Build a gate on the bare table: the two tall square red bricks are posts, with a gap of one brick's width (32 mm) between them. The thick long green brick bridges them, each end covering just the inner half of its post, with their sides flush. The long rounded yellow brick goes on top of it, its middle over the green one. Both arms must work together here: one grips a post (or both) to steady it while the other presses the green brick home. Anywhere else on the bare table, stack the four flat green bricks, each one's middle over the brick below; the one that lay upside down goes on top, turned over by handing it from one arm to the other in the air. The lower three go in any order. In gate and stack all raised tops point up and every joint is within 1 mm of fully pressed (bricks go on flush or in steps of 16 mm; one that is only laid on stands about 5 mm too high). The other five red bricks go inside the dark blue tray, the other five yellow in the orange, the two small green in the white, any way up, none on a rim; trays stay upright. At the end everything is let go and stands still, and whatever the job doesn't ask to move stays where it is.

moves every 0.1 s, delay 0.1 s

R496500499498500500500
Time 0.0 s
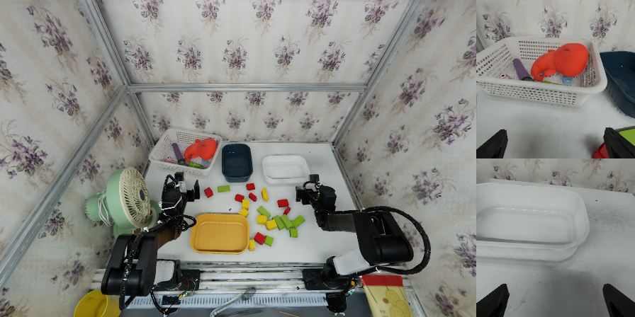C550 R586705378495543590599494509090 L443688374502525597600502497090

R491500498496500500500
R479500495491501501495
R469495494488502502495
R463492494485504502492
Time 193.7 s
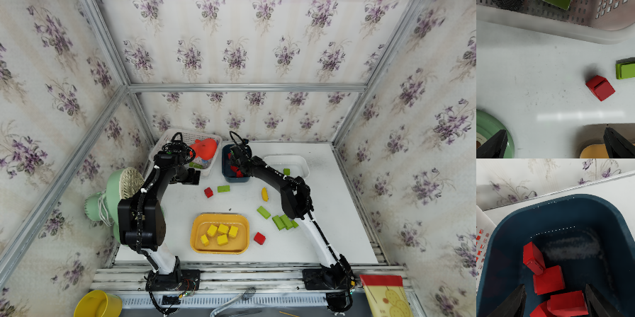C550 R504706422487567573596526493058 L443689373501597526600500497090

R524459455483510510506
R523466458485510509500
R524476456484510508505
R525483454483510506505
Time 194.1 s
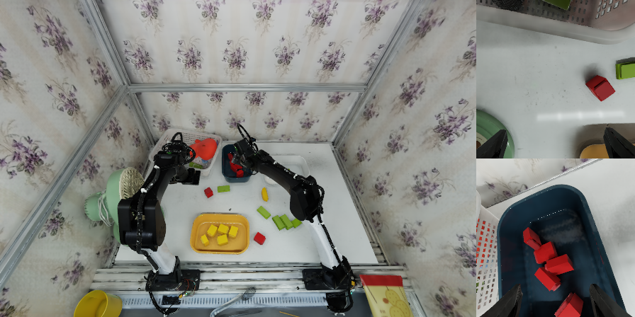C550 R509695411487575564592533480066 L443689373501597526600500497090

R525485454483510506500
R526483453484511506500
R528482452485512506500
R528483452485512505500
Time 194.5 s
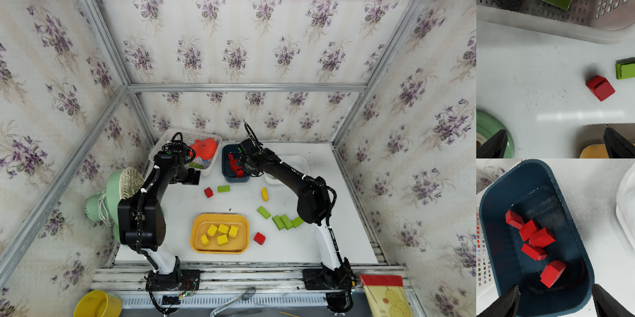C550 R515694399489585552588533465068 L443689373501597526600500497090

R529488452485513505506
R529492451485513504506
R531497450485514504500
R530500451485514503500
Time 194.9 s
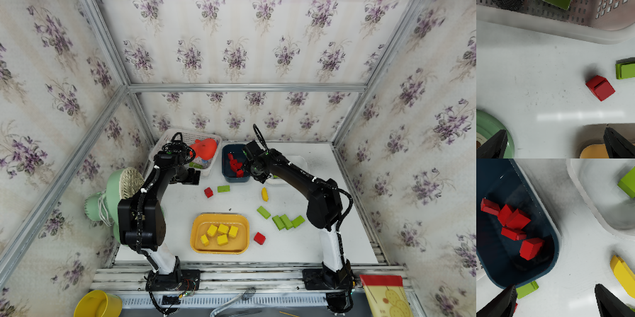C550 R522693386491591540581530450074 L443689373501597526600500497090

R530502452486514503500
R529504453487514503500
R524501463490511502500
R523501464491511502500
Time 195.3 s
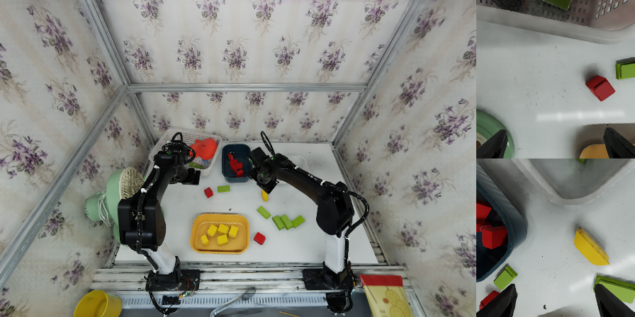C550 R529697373494596529574523437074 L443689373501597526600500497090

R524503463491511501500
R528507456489512501500
R524503463491511501500
R524503463491511500500
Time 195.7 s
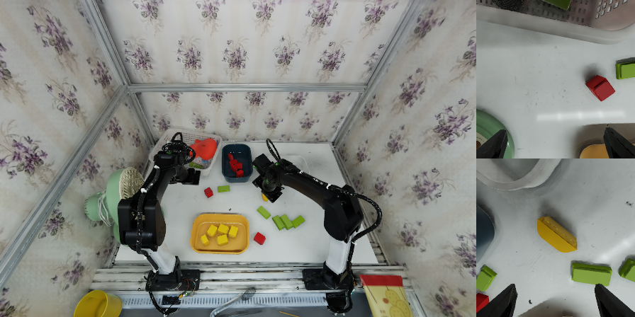C550 R535701364496598520567518427074 L443689373501597526600500497090

R525504461491512500500
R529507454489513499500
R525504461490511499500
R523503464491510499500
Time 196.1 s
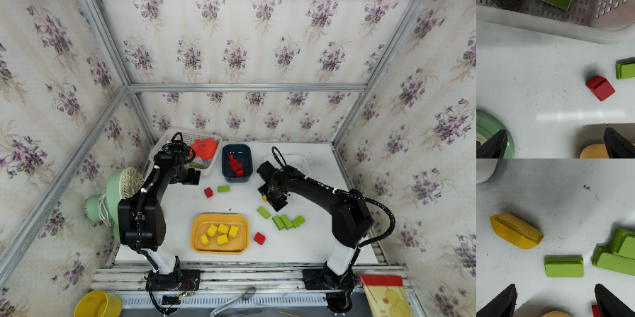C550 R541704354498599512558511419074 L443689373501597526600500497090

R521503468492509499500
R522503467493508499500
R519501471494508499500
R517500475495507499500
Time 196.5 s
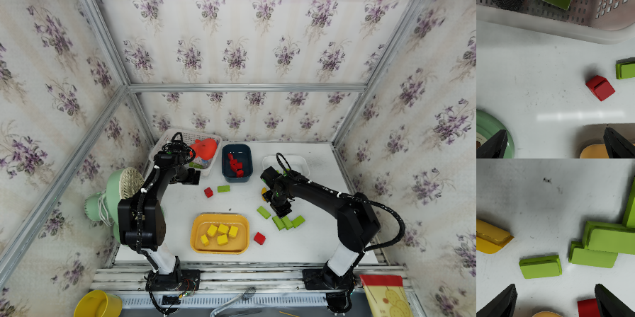C550 R544706347499600506552506415074 L443689373501597526600500497090

R515499478495505499500
R514499481496504498500
R513498482496503498500
R514499481496503498500
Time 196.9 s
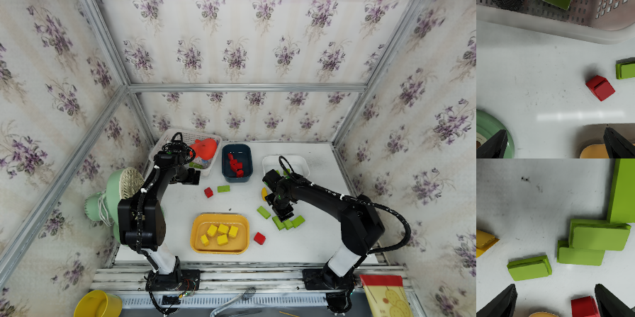C550 R545707344498600504548505412074 L443689373501597526600500497090

R515499480496503498500
R515499479495503498500
R514498481496503498500
R513498483496502498500
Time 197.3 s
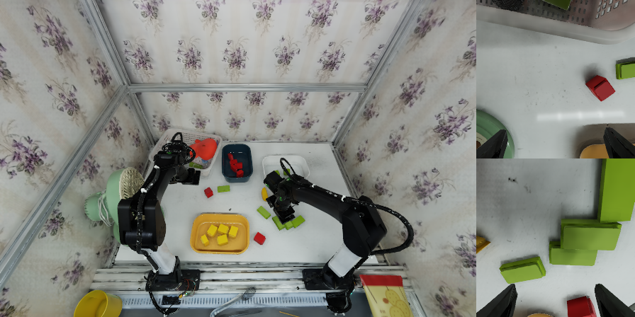C550 R547707342499600503546503411074 L443689373501597526600500497090

R512497485497502498500
R511497486497501498500
R511497487497501498500
R511497487497500498500
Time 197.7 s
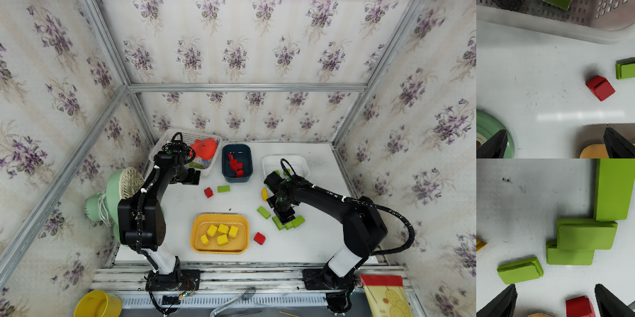C550 R547708342499600502545502411074 L443689373501597526600500497090

R511497487497500498500
R510497488
R507498492
R504500496
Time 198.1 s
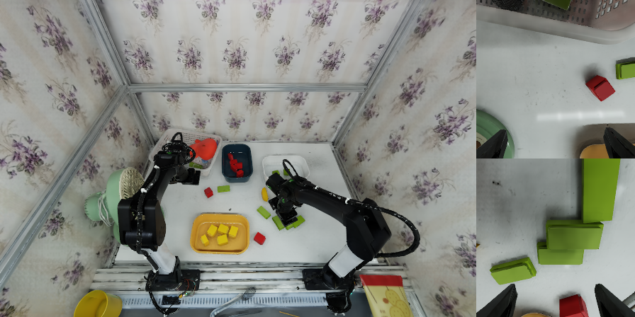C550 R549706339500600500545500411074 L443689373501597526600500497090

R501501499
hold
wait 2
R499509500
R499517500
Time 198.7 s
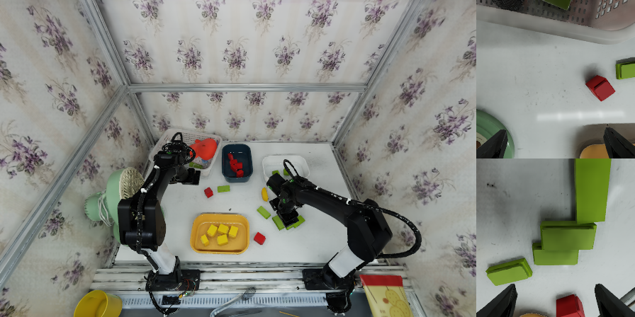C550 R550707338500600499545499411074 L443689373501597526600500497090

R498525500
R496526503
R495525505
R494522506502499501500
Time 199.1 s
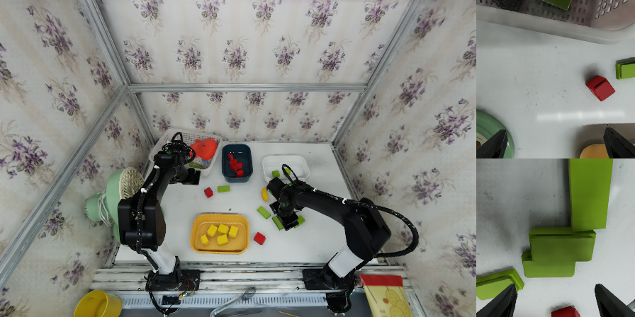C550 R551713337501600498545498411074 L443689373501597526600500497090

R494518505
R495513505
R496512505
R496512504
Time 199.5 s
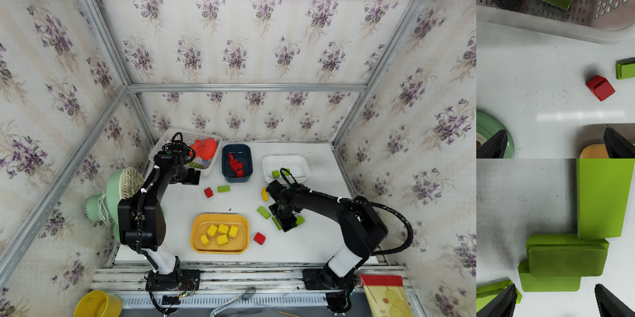C550 R550717337500600499545499411074 L443689373501597526600500497090

R497514503
R498514502
R498513502
R497510502
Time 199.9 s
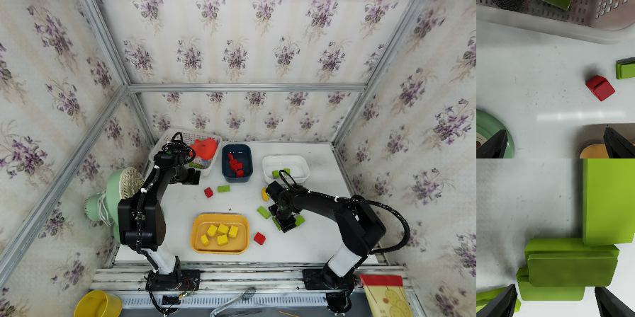C550 R550720337500600499545499411074 L443689373501597526600500497090

R497507502
R497506502
R498505502
R498505501
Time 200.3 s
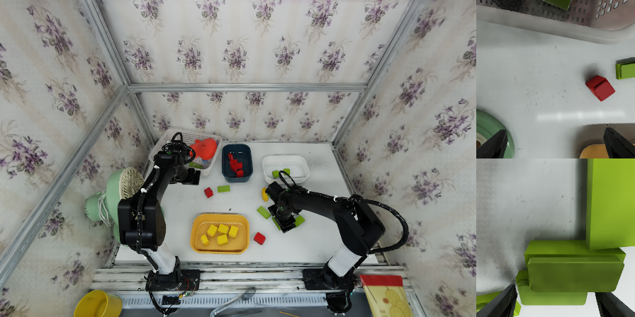C550 R550720338500600500545500411074 L443689373501597526600500497090

R499505501
R499505501
R499503501
hold
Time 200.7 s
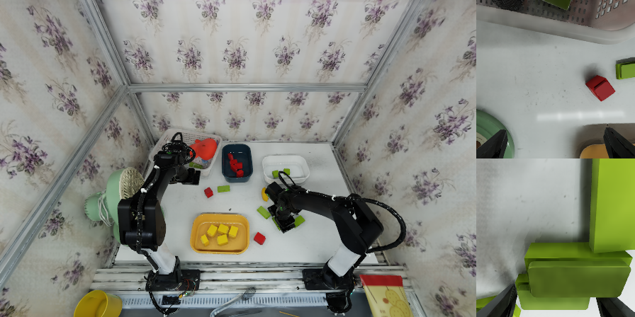C550 R550721338500600500545500411074 L443689373501597526600500497090

hold
hold
R500501500500499500460
R500501500500499500460
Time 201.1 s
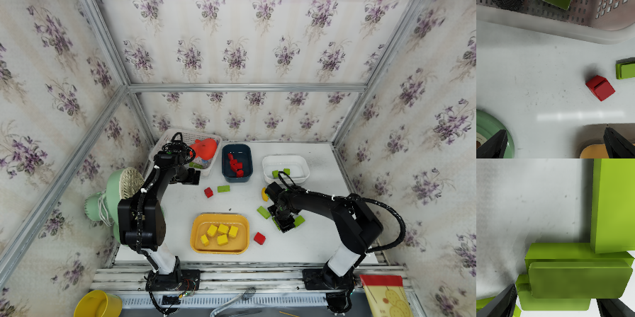C550 R550721338500600500545500411062 L443689373501597526600500497090

R500501500500499500460
R500501500500499500460
R500501500500499500460
R500499499
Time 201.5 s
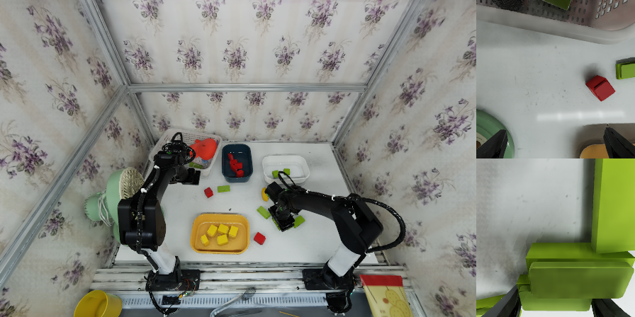C550 R550721338500600500545500411062 L443689373501597526600500497090

R500496499
R498490497
R497485496
R494474495
R492465496
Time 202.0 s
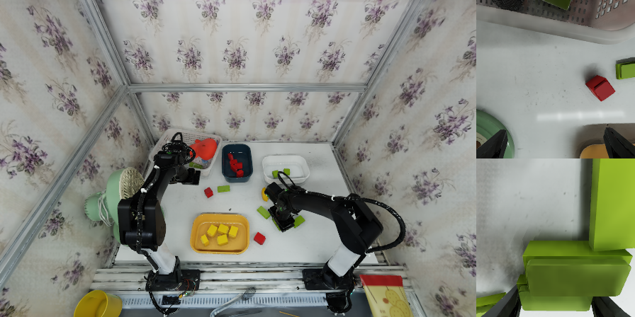C550 R549721337501600498546498411062 L443689373501597526600500497090

R483460508502496501490
R478462516502492501490
R475474523501488501490
R479489522499485499490
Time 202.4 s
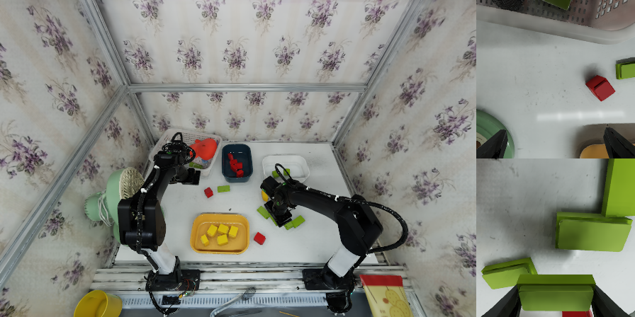C550 R542710342498600502552503415062 L443689373501597526600500497090

R484498517498485497490
R486497514498487498490
R489494512500490499490
R491495510500492500490
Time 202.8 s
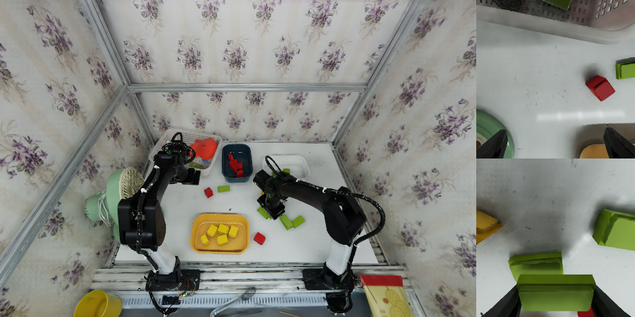C550 R537712348500600500562500422062 L443689373501597526600500497090

R493498507500493500490
R493500507500494500490
R493500507500495500490
R492499508501496501490
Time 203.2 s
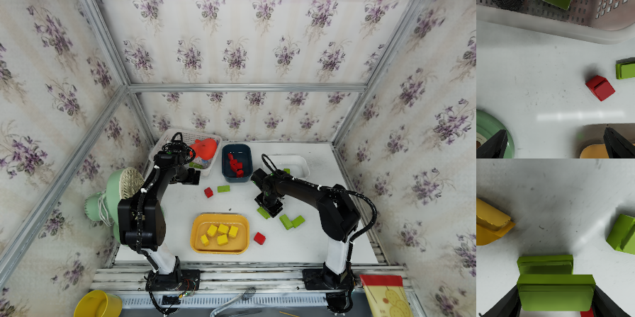C550 R536714350501600498567498426062 L443689373501597526600500497090

R493497507501497501490
R494498506
R494499505
R495498505
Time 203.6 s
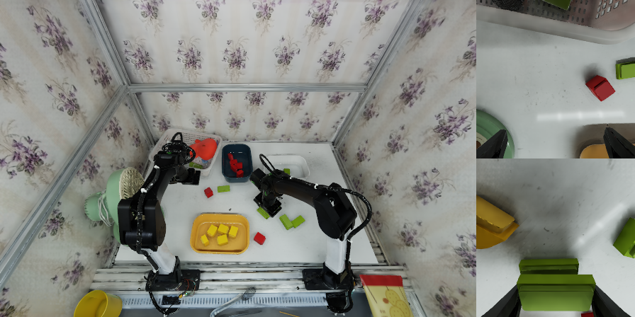C550 R535715350502600498569497427062 L443689373501597526600500497090

R495497505
R496496504
R496496503
R496496503
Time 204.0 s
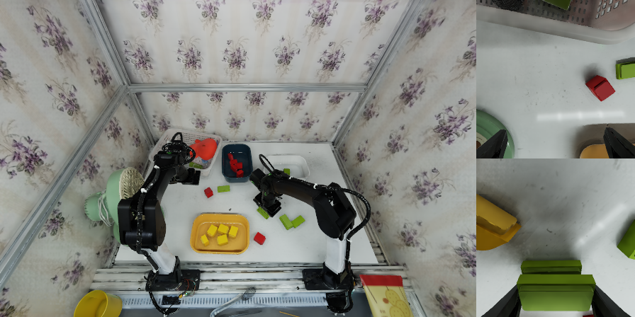C550 R535715351501600498569498427062 L443689373501597526600500497090

R497496503
R497496503
R497496503
R498497502
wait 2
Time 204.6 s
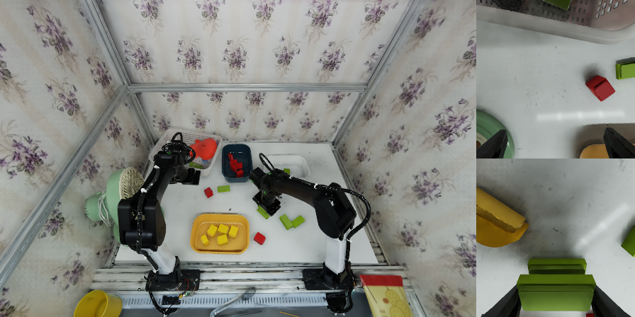C550 R534714352500600500569500427063 L443689373501597526600500497090

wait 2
R499502497
R497504495
R498505495
R499506496
R501506498
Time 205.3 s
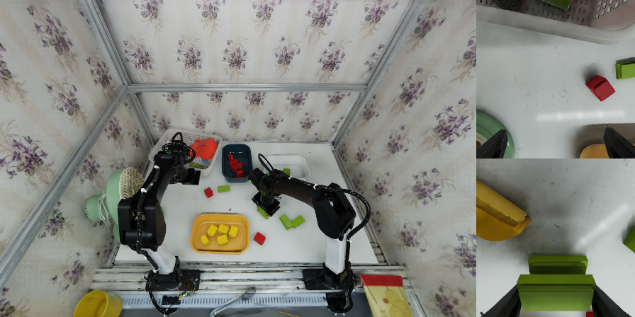C550 R533714351500600500570500428063 L443689373501597526600500497090

R502506498
R502506497
R502506497
R502506497
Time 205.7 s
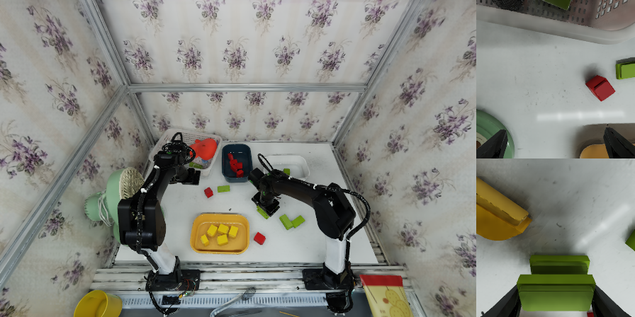C550 R533715351500600500570500428063 L443689373501597526600500497090

R502505498
R501503499
hold
hold
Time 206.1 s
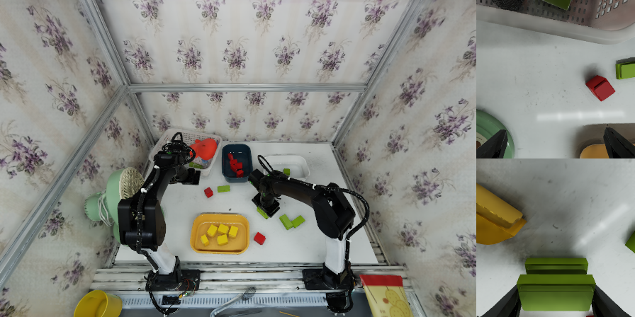C550 R533716351500600499569499428063 L443689373501597526600500497090

hold
R502500500
R502499501
R502499501
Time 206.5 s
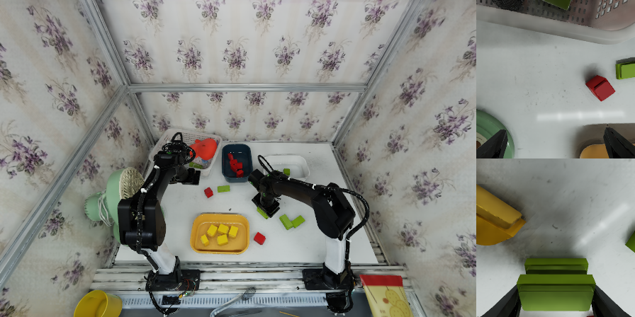C550 R533716351500600499569499428063 L443689373501597526600500497090

R502499501
R501499501
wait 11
R500500501
R500501501501501500490
R500502501
R501503501
R501504500
R501505500
R501504500
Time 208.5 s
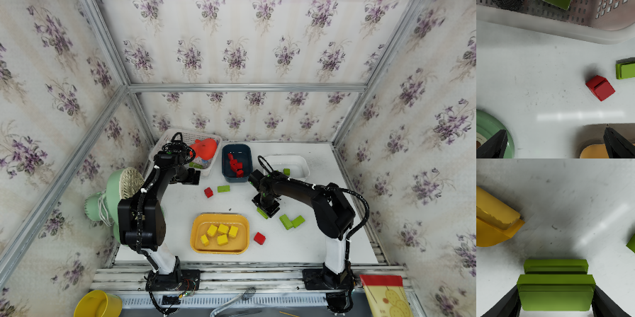C550 R533717350500600499569499428063 L443689373501597526600500497090

R500504501
R501504501
R501504500
R501505500
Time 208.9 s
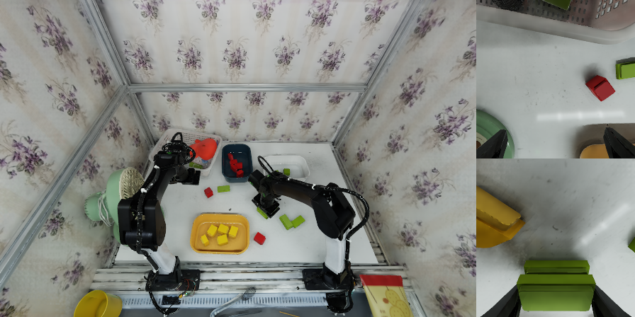C550 R533717351500600500569500428063 L443689373501597526600500497090

R501505500
R501504500
R501504500
R501503500
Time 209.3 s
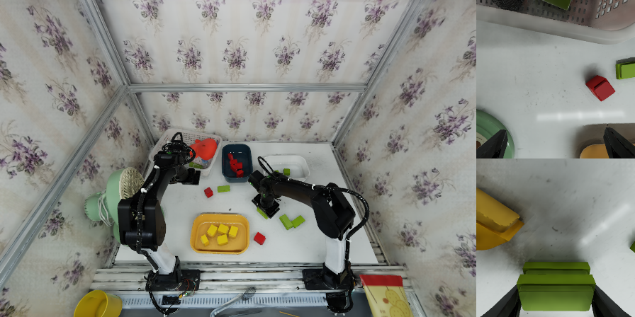C550 R533718351500600500569500428063 L443689373501597526600500497090

R501502500
R501502500
R501502500
R501502500
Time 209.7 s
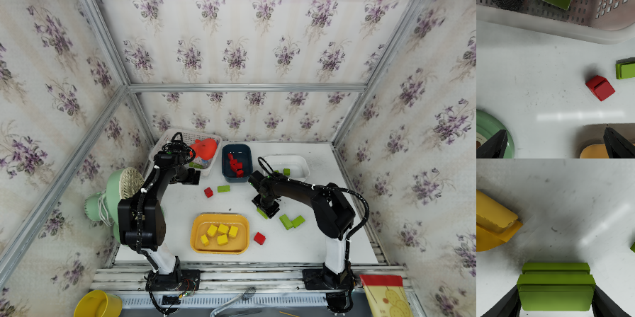C550 R533718351500600500569500427063 L443689373501597526600500497090

R501502500
R501502500
R501502500
R501502500
R501502500
hold
R501502500
hold
R501499500
R501496500
R501492500
R501489501500499500490
R501487501
R500484500
R499485501
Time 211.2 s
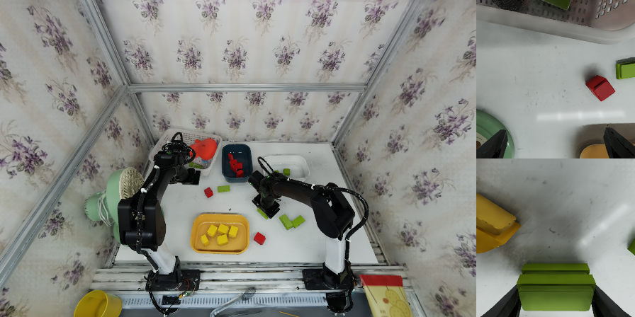C550 R534718350501600499568498427063 L443689373501597526600500497090

R498487502
R497489503
R496490503
R496491503
R496492503
R496492503
R496492504
R496492503
R496492503
R496492503
R496492503
R496492503
R497493503
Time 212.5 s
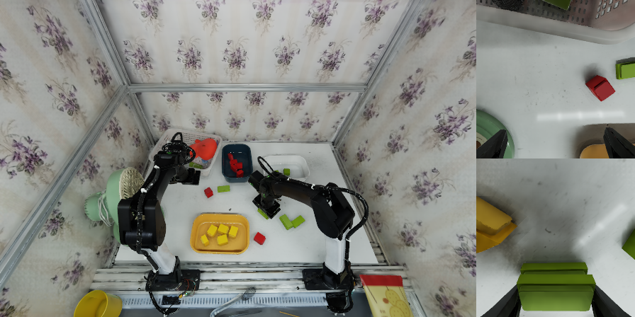C550 R534717350502600499569498427063 L443689373501597526600500497090

R497494502
R498495501
R498495501
R499495501
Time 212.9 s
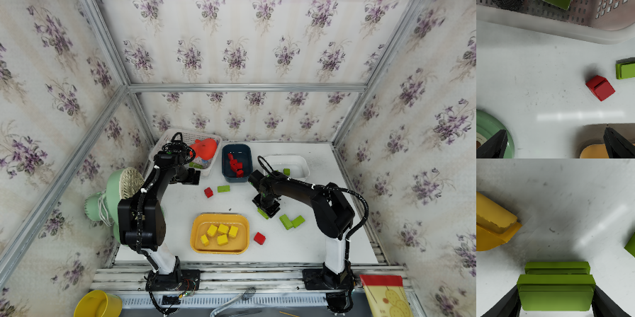C550 R534717351501600499569499428063 L443689373501597526600500497090

R499496500
R499497500
hold
hold
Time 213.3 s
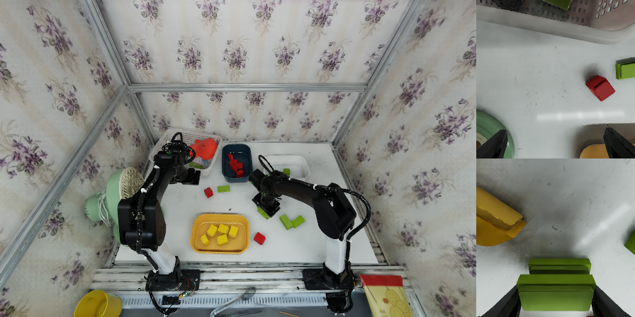C550 R534716351500600500569500428063 L443689373501597526600500497090

hold
R501501498
R502500497
R503501497
R503501497
R503502497
R503504497
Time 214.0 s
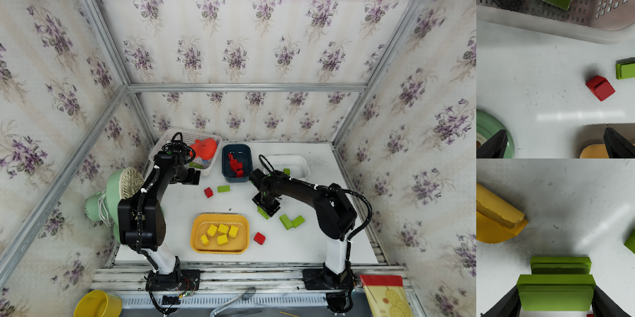C550 R533715351499600501569501428063 L443689373501597526600500497090

R503504496
R503504496
R502503497
hold
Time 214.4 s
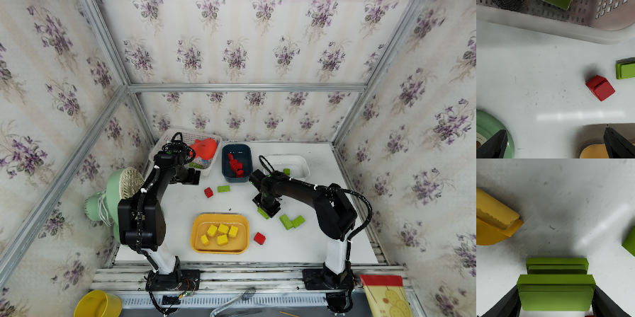C550 R534716350500600500569500428063 L443689373501597526600500497090

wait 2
R500502500
R500503500
R500504500
R500504500
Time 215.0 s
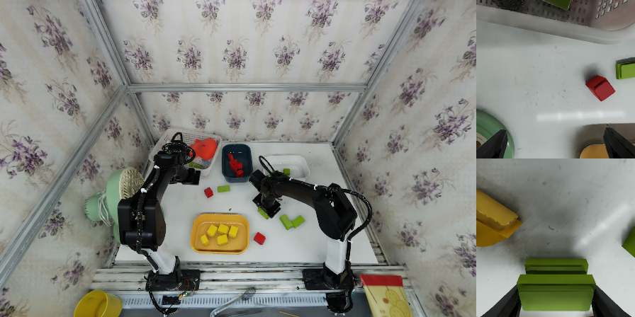C550 R534716350500600500569500428063 L443689373501597526600500497090

R500504500
R500504500
R501505499
R501505499
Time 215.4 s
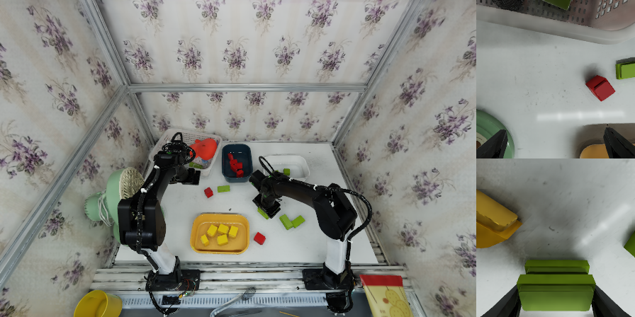C550 R534717350500600500569501428063 L443689373501597526600500497090

R501504499
R500503500
R500504500
R500504500
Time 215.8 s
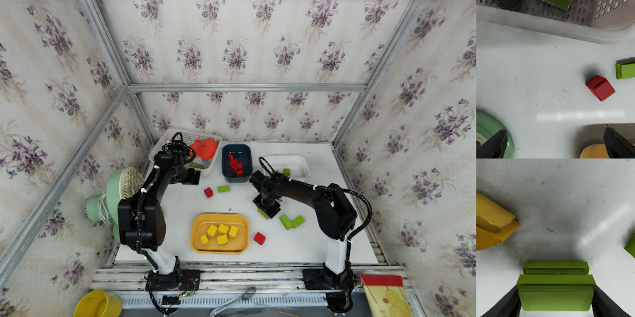C550 R534717350500600500569501428063 L443689373501597526600500497090

R500504500
R500504500
R501504499
R501504499
R501504499
R500503499
R500503500
R500503500
R500503500
R500503500
R500503500
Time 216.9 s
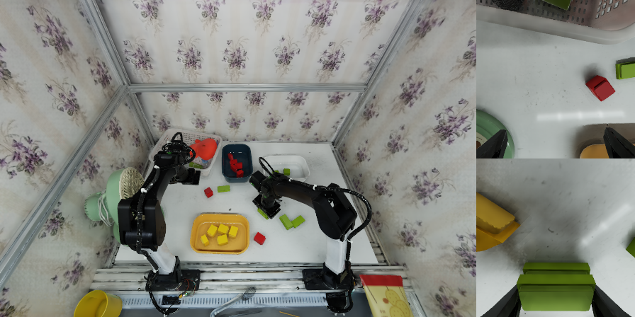C550 R534718350500600500569500428063 L443689373501597526600500497090

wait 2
R501503499499500499490
R502505497498500498490
R504510495497500497490
R506515493496500496490
R507516493495500496490
R507518493495500496490
R507519492495500496490
R507520492495500496490
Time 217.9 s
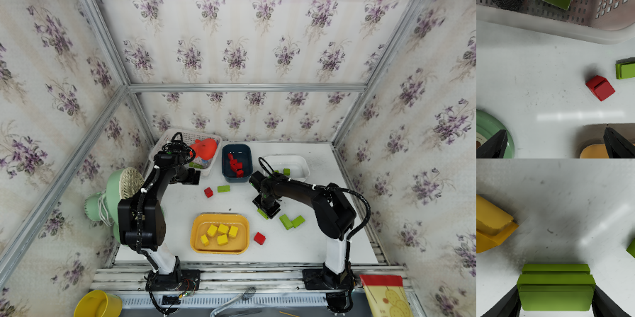C550 R534718350500600500569500428063 L443689373501597526600500497090

R507520491495500496490
R508520491495500496490
R508518491495500496490
R507516491495500496490
R508516491495500496490
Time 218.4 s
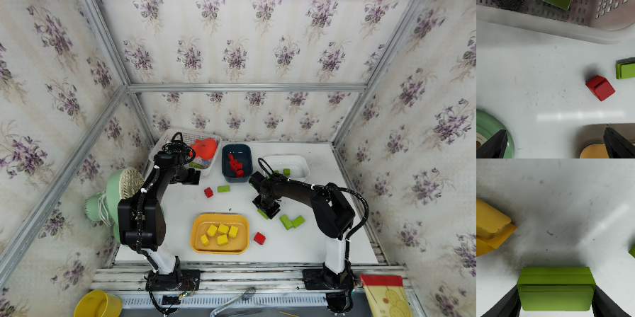C550 R534719350500600499569499428063 L443689373501597526600500497090

R508516491495500496490
R507516491496500496490
R507516492496500496490
R505510495497500498490
R503504498499500499490
R501502498
R501501499500500500490
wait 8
R501501498
R501501498
R502501498
R502501499
hold
R501501499500500500527
R501501499500500500527
R501501499500500500524
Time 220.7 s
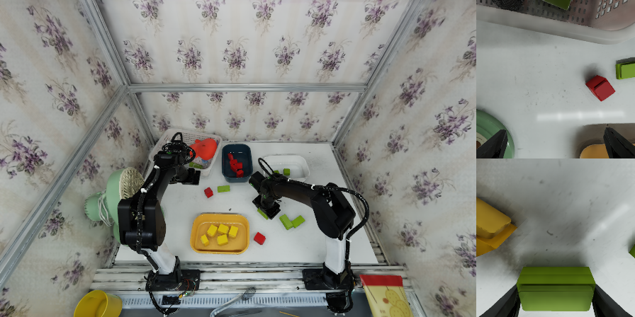C550 R535720349501600499569498428088 L443689373501597526600500497090

R498496503
R496495504
R496495504
R497491504 L504502501
R497488504 L509504502499499500500
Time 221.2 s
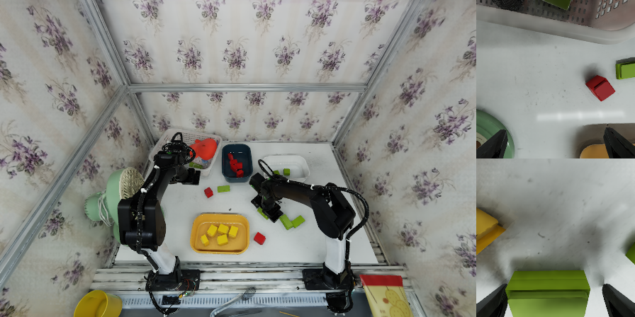C550 R535720349501600499569499428088 L443689373501597526600500497090

R501478503 L522510504499498500500
R506469501 L534515507498496500500
R507470500 L530515507498496500500
R517469500 L529516509499494500493
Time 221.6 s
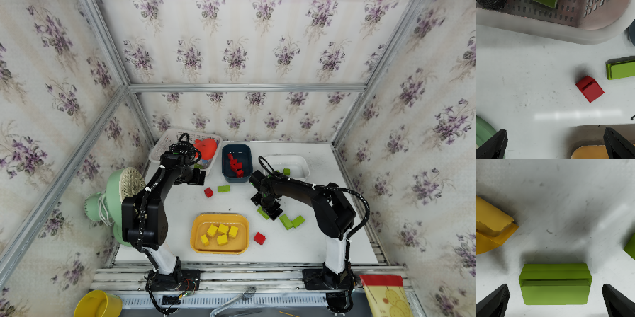C550 R535716351501600499568499427088 L452693373502597523600499496090

R526470500 L529514512500492500493
R534469500 L534514515501491500500
R528475498 L530512513501493500500
R532480495499497499500 L530512513501493500500
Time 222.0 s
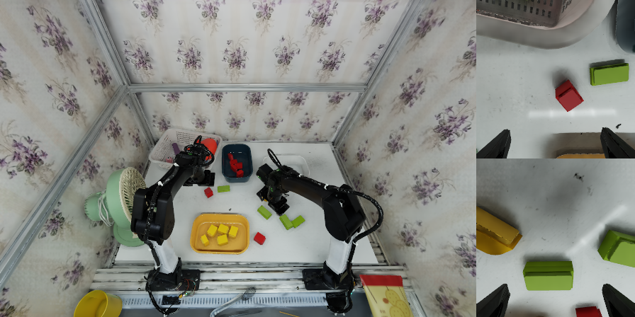C550 R543707353499600501567501425088 L463698375502598521600498500083

R537483494499497498500 L530512513501492501500
R544482495499497498500 L535514515501491501500
R537482496 L530513512501493501500
R537482497500497499500 L526512510501493501493
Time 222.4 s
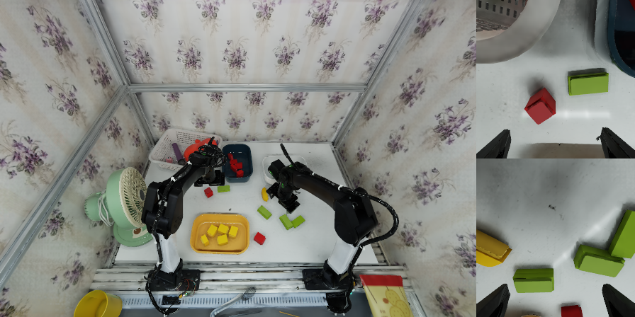C550 R554703354499600500566500425088 L473702377501598520600498504083

R538483496500496498500 L522510510501493501493
R542484495499496498500 L522510511501493501500
R537485496500496498500 L517510509500494501500
R532486495500496498500 L514508506500495502500
